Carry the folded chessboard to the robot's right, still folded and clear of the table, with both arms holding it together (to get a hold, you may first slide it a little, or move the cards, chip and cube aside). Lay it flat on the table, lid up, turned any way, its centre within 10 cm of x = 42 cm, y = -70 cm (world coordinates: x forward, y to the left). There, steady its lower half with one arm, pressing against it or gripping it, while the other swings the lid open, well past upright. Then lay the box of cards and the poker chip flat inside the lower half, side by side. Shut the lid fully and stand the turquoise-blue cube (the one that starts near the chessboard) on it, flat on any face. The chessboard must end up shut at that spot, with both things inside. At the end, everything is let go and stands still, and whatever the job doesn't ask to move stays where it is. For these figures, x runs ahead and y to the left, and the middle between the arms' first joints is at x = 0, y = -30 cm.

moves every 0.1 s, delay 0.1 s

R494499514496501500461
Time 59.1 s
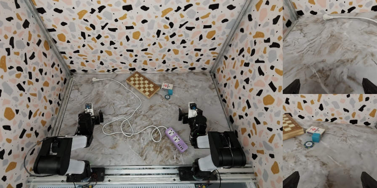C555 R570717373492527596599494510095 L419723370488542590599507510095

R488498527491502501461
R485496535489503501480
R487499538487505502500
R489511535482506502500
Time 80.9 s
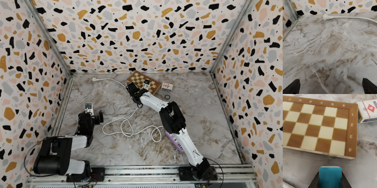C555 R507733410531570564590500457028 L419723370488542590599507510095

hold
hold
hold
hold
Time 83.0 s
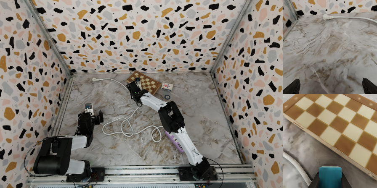C555 R493737418503571570600497500028 L419723370488542590599507510095

R497497508502497504500
R496498506501497503500
R497498505501497503500
R497499505501497503500
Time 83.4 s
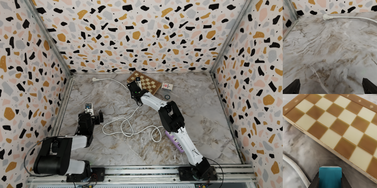C555 R493737419501571570600498500028 L419723370488542590599507510095

R498498505501498502500
R499499503
hold
hold
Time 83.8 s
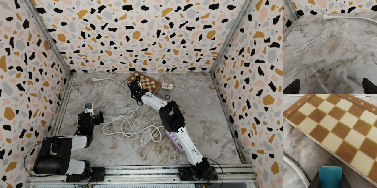C555 R492736420499571571600500502028 L419723370488542590599507510095

hold
hold
hold
R500501499500500500538 L509498512499504497471
R500501499500500500538 L517497525498507495471
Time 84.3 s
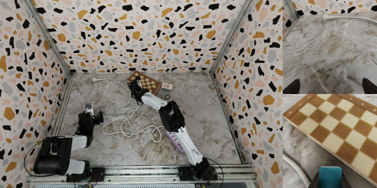C555 R492736420498570571600500502044 L419723370488542590599507510082

R500501499500500500521 L524495536497510492484
L522497529497509493500
R500502499 L524500526496510492500
R499502499 L526504526494511492500
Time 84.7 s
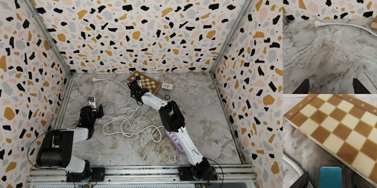C555 R492736421498570571600500502065 L424720381498543590600501502067

R498502499 L529503532494512491500
R498502499 L524502525495510492500
R498490497 L525502524495510492500
R498478496 L526503525494511491500
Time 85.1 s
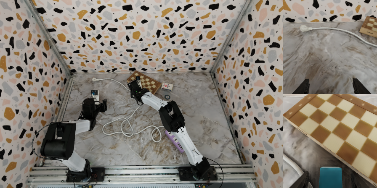C555 R492736421498570571600500502065 L431719391510545589600494492067

R498467495 L530502532494512490500
R498465496 L525502524495510492500
R502460496502503504500 L526503523495510492500
R508457495503506507500 L527505525494511492500
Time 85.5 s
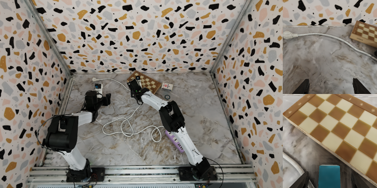C555 R493735420500572569600498502065 L438717401521545586598486483067

R512451494504508510500 L530503532493513491500
R510453496504507510500 L524503524494510492500
R511459498505509512500 L525504522494511492500
R516468500505510513500 L527508523493512491500
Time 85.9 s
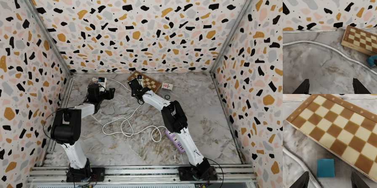C555 R494728418499571570600504497065 L445716411533545583594479474067

R521475500504512514500 L531508530493513490500
R516474503504510513500 L525507522494511492500
R513469505506510514500 L526507520493511492500
R512466504507510516500 L528508523493512492500
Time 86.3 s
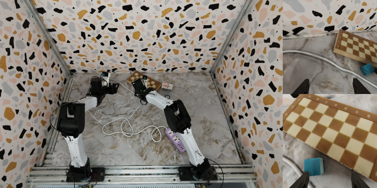C555 R501730417501572570599511487065 L451716421544545578590472466067

R515467502507511516500 L531509530493513491500
R511467503507509514500 L525511520493511492500
R512468505507510515500 L525513518492511492500
R513469504507510515500 L527513521492512491500
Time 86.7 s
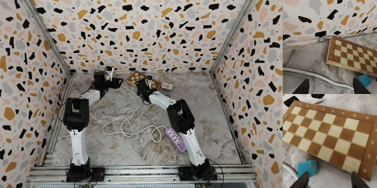C555 R506729416501570571596520479065 L458716431555543572583465458067

R516470502507511516500 L531512529493513491500
R513470503507509514500 L525513519493511492500
R514468504507510515500 L525518516491511493500
R515468504507511516500 L526520518491512492500
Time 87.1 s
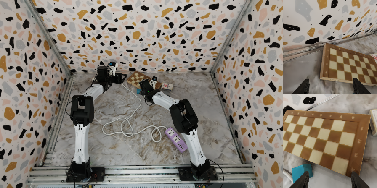C555 R511728416501569572591530470065 L465716441564540565576458451067

R517470502507512516500 L527521522492512492500
R519477503507513518500 L522533510491510494500
R520483504508514519500 L516543497490507496500
R513483504507511516500 L510538492491505497500
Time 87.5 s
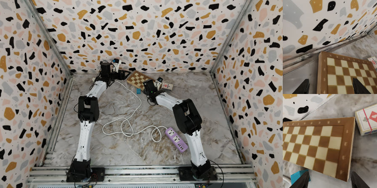C555 R517729415501568573582541461065 L471721449572537559569453445067

R505486506507507512500 L507534493494504498500
R497486508507504509500 L506530495496503498500
R495490507506502507500 L505528496497502498500
R496493505504502505500 L505525496498502499500
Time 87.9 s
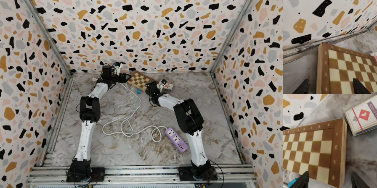C555 R519729417501565576577548458065 L472727448573539557568450446067

R497499503503501503500 L505521496498502499500
R497504502 L505518496498502499500
R497508501 L505517496498502499500
R498511500 L504517496498502499500
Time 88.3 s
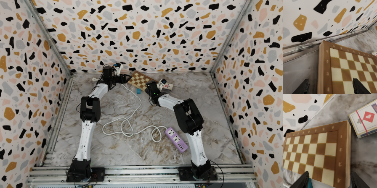C555 R518729418500563577576551459065 L472728448573538557568450446067

R499511500 L504517495497502499500
R499510501 L504517495497502499500
R498506501 L503516495497502499500
R499504500 L503512496
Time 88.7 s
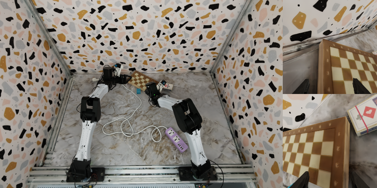C555 R518733418500564577576550459065 L473731448573539556567450446067

L502507497
L502503498
L502503498
L501503498
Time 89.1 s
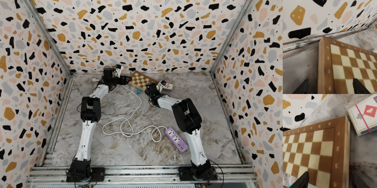C555 R518733418500563577575551459065 L473732447574538555567449445067

L501503499
L501503499
L501502499
L501502499
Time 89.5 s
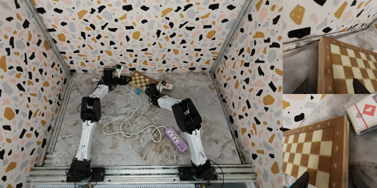C555 R518733418500564577575551458065 L473732447574538555567449445067

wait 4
R500499501 L505503497
L510504495
L515504492
R500499502 L519504488
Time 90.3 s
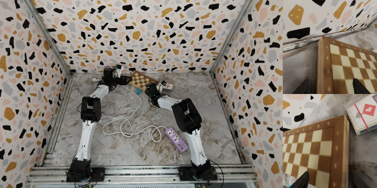C555 R518733418500564577575552458065 L474732448574537556566450444067

R499499502 L518504488496500501500
R498499502 L521504485495501500500
R497498503 L522505484494501500500
R497497504 L519505484494501500500
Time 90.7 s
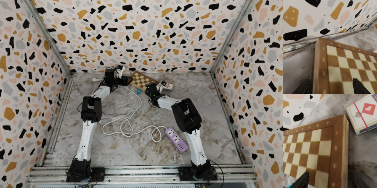C555 R518734418500564577575551458065 L476732446574536557567453443067

R496496504 L518505485493500500500
R496496503 L517505485493500499500
R497497502 L515505486493501499500
R497497501 L515505486492502499500
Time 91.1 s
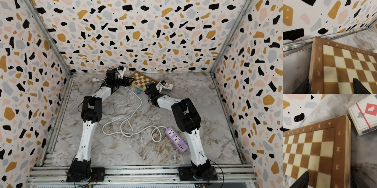C555 R518734419500563577575552458065 L478732446573536559568454444067

R498497501 L513505488492502499500
R499497501 L511505489492502499500
R500498500 L510505490492502499500
R502499499 L508504491492502499500
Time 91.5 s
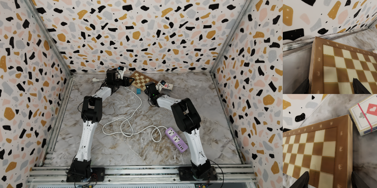C555 R517733419500563577575551458065 L478732446573536559568454444067

R502500498 L508504491492502499500
R502500498 L508504491492502499500
R501499499 L508504491493502499500
R501499499 L508504491493502499500
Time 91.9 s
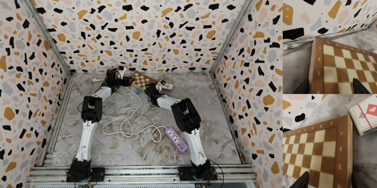C555 R517733419500563577575551458065 L478732445573536558568453445067

L508504491494502499500
L508504491494502499500
L508504492494502499500
L508503492495502499500
L508503492495502499500
L507503493496502500500
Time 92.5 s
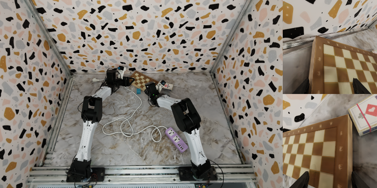C555 R518733419501564577575551458065 L478732445573537558568451446067

L506503493497502500500
L506503494497502500500
R498497500 L505503495
R497497500 L505503496
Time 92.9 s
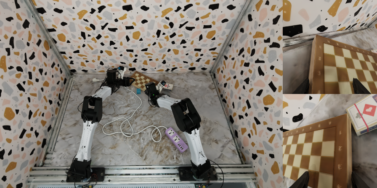C555 R518734419502564577575550457065 L478732444573538557568450446067

R497497501 L504502497
R497496501 L504502497
R497496501 L504502497
R498496501 L504502497
R498496501 L504502497
R498496501 L504502497
R498496501 L504502497
R498496501 L504502497
R498496501 L504502497
R499489501504500501500 L504495498499503499500
R499482501508501501500 L504488498498505497500
R500475502511501501500 L504481499497507496500
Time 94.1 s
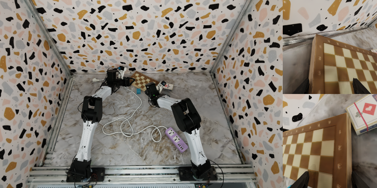C555 R519734418501564577575551457065 L479733444573540555568448448067

R500469505514502501500 L504475502499508495500
R498465508516502501500 L503471506502508495500
R496460511518502501500 L502467509506507494500
R494458513517501502500 L500465511509506495500
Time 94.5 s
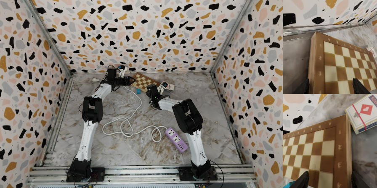C555 R521733416503560580575552458066 L481731442576545546564440452067

R493457513517501502500 L499464512511506495500
R491458513515500503500 L498465513512505495500
R490460513513500503500 L498466513513505496500
R489464512512499503500 L497469512514504496500
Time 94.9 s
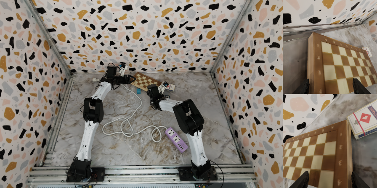C555 R523730417505556583575552460066 L481729442578545543562437454067

R489466512511499503500 L497471512515504497500
R489467511511499504500 L497472512515503497500
R489467511511499504500 L497472512515503497500
R489467511511499504500 L497472512515503497500
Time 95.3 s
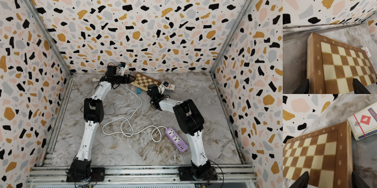C555 R523730417506556583575552460066 L481729442578545543562437454067

R488467511511499504500 L497472512515503497500
R489470511510499504500 L498475512515502497500
R489476509508499503500 L499480511513501498500
R491484506506499502500 L500486508510501499500
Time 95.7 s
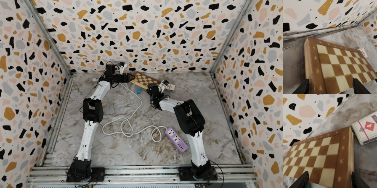C555 R522724419505550586574556463066 L480724444581540544559439448067

R492491504503499502500 L502491505506500500500
R494496502 L503494502503500500500
R496498501 L504496501
R496500500 L504498500
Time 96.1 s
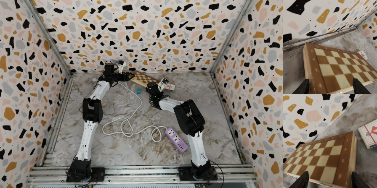C555 R521721420505547588574558465066 L479722446581537546559441444067

R497501500 L504499499
R497501499 L504500499
R497502499 L504500499
R497502499 L504500499
R498503499 L504501498
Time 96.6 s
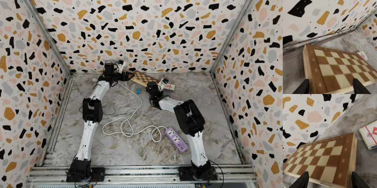C555 R521721420505547588574558465066 L479721446580537547559442444067

R498503499 L504502498
R498504498 L504502498
R498504499 L504502498
R498503499 L504502498
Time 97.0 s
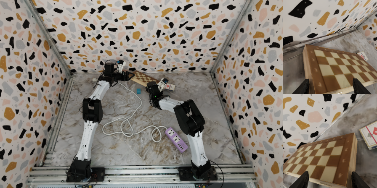C555 R521721420505547588574558465066 L479721446580537547560442444067

R498503499 L503502498
R498503499 L503502498
R498497498 L503496497
R498491497 L502490496
R495489493 L500488493
R493486490 L497485489
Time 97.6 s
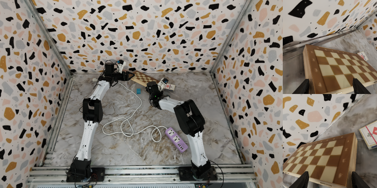C555 R520721419504548587574557465066 L479721446580537547560442444067

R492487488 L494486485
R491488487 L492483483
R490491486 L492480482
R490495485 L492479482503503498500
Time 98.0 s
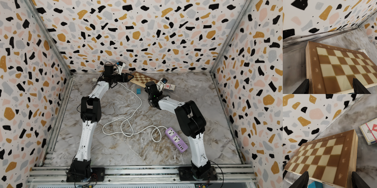C555 R518718416503549587575557465066 L477723442579540547561441448067

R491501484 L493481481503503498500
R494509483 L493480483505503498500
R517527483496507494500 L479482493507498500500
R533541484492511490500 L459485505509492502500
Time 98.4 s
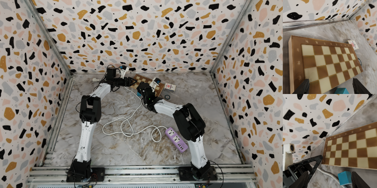C555 R501709411487540591570569480066 L488724429587538533550435443067

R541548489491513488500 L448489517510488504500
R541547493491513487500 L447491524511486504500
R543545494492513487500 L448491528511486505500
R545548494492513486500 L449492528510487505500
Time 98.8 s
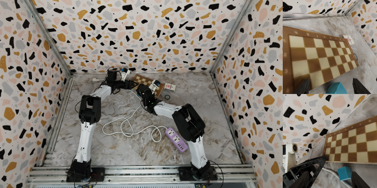C555 R502711410487540591568570479066 L486726427587537533549434443067

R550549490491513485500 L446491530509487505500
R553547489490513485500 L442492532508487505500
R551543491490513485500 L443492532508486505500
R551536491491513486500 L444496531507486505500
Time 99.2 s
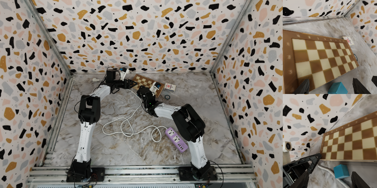C555 R504716408487541590569569478066 L484723430588534534548436440067

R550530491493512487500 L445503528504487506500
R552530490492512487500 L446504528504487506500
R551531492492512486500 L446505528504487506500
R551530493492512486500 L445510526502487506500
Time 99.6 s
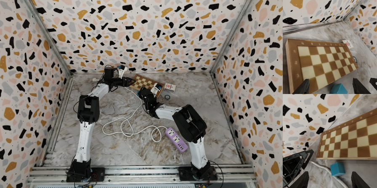C555 R505715406487541591569569479066 L482720431588533535548438438067

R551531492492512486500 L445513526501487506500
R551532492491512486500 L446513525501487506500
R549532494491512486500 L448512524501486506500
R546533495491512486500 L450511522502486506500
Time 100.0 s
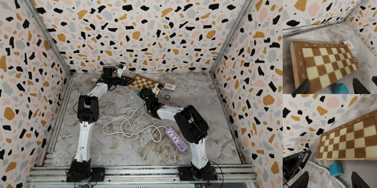C555 R507714406487540591568570479066 L480720433588533535548437438067

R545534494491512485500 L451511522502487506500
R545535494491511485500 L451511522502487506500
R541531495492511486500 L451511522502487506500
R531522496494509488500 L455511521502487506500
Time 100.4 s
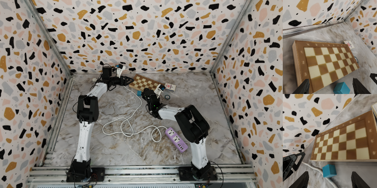C555 R514719405493544589571565473066 L477720434587533537550438439067

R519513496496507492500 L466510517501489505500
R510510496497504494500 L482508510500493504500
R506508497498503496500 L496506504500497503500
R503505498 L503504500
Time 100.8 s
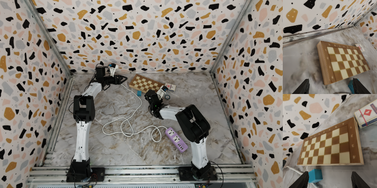C555 R518722405501547588574559467066 L466722439581536546558441444067

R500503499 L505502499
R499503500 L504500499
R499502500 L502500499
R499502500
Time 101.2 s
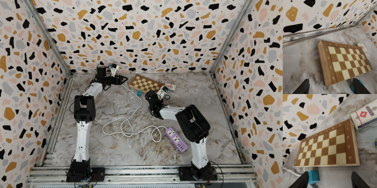C555 R519722404503547588574559466066 L468723438581537545558442444067

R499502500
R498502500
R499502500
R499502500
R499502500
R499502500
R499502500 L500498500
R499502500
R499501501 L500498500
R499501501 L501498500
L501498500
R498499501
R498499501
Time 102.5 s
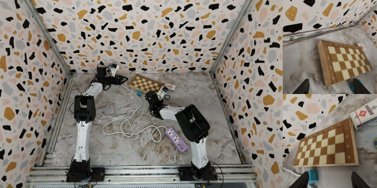C555 R519723404503547588574558466066 L468723438581537545558442444067

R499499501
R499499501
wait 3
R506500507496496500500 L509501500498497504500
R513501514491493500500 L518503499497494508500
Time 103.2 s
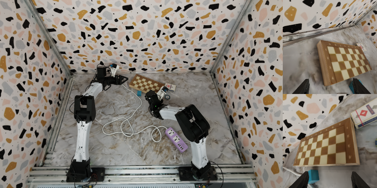C555 R519723404501548588574559467066 L468723438581537545558441444067

R519502520488490499500 L525504500495491511500
R522501523486488498500 L530502500495490513500
R515508517486487497500 L523502501496490512500
R507517510486487496500 L512501504498490510500
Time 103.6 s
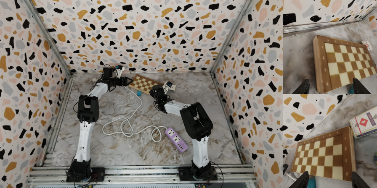C555 R527721413495555583575557466066 L479727436575548545566445449067

R501519502489489496500 L500500505499491507500
R497521498492492497500 L493502506500492504500
R495516497495495498500 L492503506501493503500
R496512500498497498500 L494505504501495502500
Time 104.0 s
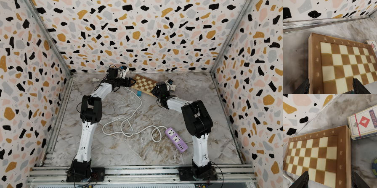C555 R527728414490563577578553467066 L481729436571552547571448452067

R497507501499498498500 L495505503501496501500
R498505502 L497506503501496501500
R497503503 L497508503501496501500
R497504503 L497510502500497501500
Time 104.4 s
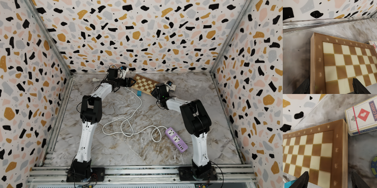C555 R527731413491564576579551466066 L481730437570552548571448453067

R497505504 L497512501500497501500
R498504503 L497513501500497501500
R498501503 L497513501500497501500
R498498502 L497511501500497501500
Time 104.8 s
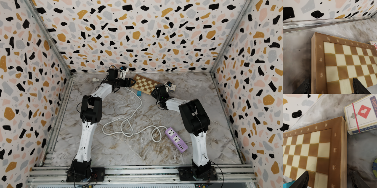C555 R527734414491564576579551466066 L481731437570552549571448453067

R498497502 L497510502500497501500
R498498502 L497509502500497501500
R498498501 L496508502500497501500
R499498501 L496508501499497501500
